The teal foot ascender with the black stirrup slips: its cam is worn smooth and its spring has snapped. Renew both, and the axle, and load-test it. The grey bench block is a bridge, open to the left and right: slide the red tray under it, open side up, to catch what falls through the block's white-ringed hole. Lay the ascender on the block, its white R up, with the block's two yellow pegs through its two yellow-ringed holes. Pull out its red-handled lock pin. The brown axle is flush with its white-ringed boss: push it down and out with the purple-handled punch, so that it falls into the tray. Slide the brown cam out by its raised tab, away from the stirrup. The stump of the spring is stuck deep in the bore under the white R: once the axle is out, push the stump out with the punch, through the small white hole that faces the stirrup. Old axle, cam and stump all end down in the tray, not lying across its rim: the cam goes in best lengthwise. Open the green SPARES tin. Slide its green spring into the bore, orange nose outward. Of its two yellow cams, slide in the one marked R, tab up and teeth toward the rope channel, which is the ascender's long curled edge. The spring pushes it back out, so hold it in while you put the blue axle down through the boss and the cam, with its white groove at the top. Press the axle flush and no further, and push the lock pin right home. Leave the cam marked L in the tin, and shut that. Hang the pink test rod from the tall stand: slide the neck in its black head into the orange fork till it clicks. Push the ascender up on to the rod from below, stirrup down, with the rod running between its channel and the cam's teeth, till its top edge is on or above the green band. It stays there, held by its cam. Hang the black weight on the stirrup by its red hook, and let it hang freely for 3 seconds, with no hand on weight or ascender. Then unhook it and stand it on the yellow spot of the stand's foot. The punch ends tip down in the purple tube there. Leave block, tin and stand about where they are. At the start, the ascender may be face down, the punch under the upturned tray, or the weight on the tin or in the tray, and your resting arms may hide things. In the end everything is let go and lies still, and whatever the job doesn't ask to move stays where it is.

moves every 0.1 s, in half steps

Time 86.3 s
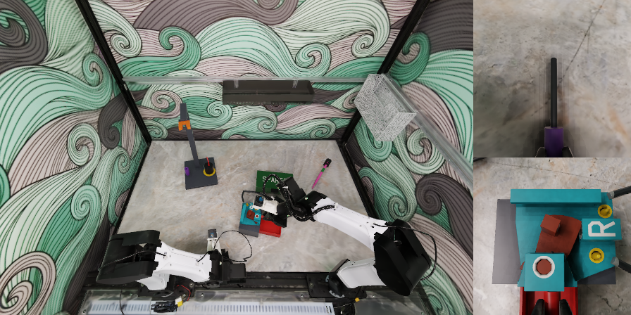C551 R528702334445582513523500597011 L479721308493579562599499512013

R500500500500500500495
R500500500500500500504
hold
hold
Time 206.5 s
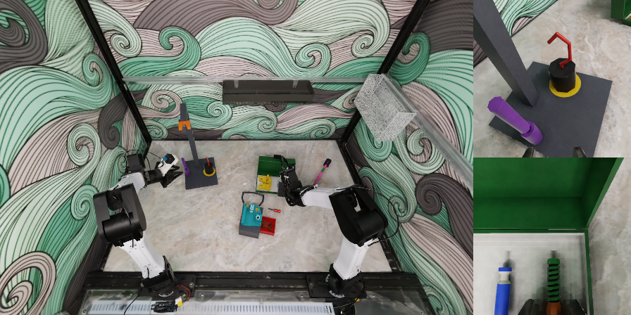C551 R562720381509576564599500486027 L438692387569547555555516418029

R502506496 L559508427474556507500
R502506496 L559504425473556508500
R502506496 L553500424474554510500
R502506496 L550500424472552511500
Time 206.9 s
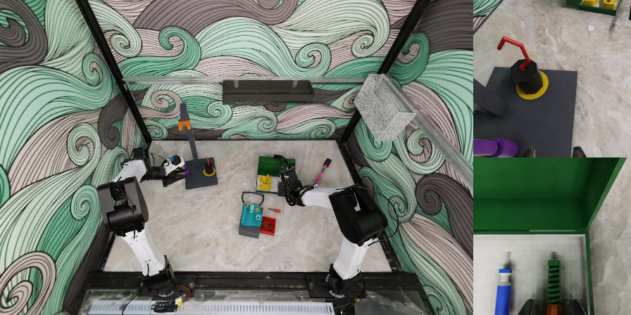C551 R562720381509576564599500486027 L444693383576556534531515406029

R503506495 L545500426472548511500
R503506495 L537498433474538507500
R503506495 L531496435476532505500
R502506493 L528492441477528504500
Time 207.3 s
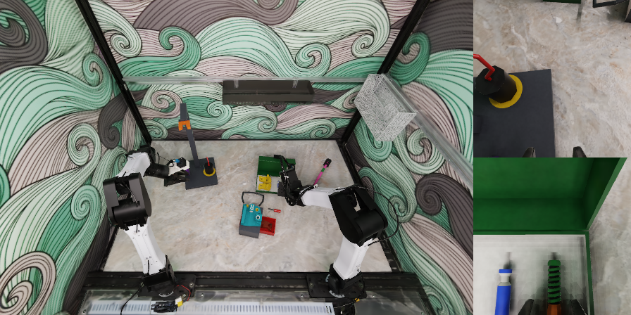C551 R562720381509576564599500486027 L447694378575563517512513402029

R502506493 L528490447477526504500
R503506495 L527490449476524503500
R503506495 L526490448476522503500
R503506495 L525490449476522503500
